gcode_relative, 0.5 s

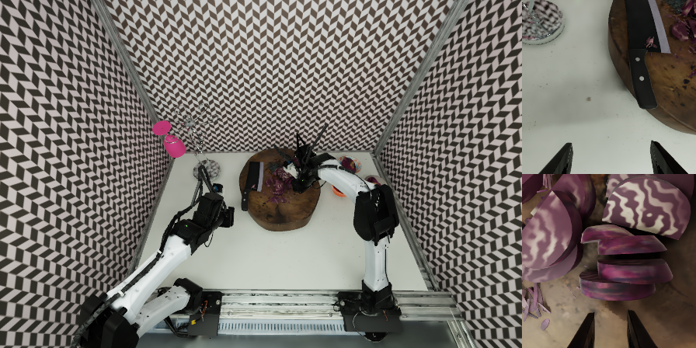R 424 -92 106, 22 20 -95, 66 -75 -1, 27. L 282 205 168, 70 -13 -70, -13 -99 5, 64. Camera -112 46 882, 62 2 -78, 1 -100 -2

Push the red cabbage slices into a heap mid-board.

T1 G91 G1 X-1.9 Y-0.3 Z13.5 A0.0 B0.1 C0.2 S26.4
T2 G91 G1 X-0.2 Y0.6 Z0.3 A0.0 B0.0 C0.0 S64.9
